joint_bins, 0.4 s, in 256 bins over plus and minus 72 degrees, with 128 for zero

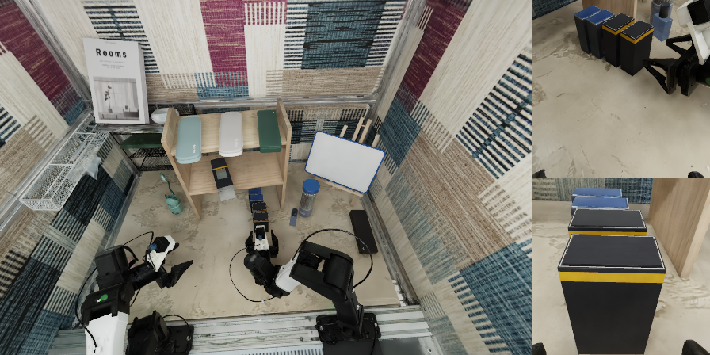R joints 62 113 38 53 60 17, 316 -34 76, 98 -1 -20, 0 -100 5, 75. L joints 17 34 37 -49 55 42, 196 218 211, 60 -67 -43, -75 -67 -1, 74. Camera -83 -31 900, 64 -4 -77, -6 -100 0

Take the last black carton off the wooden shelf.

130 108 153 82 112 126 207 128 128 128 128 128 128 206
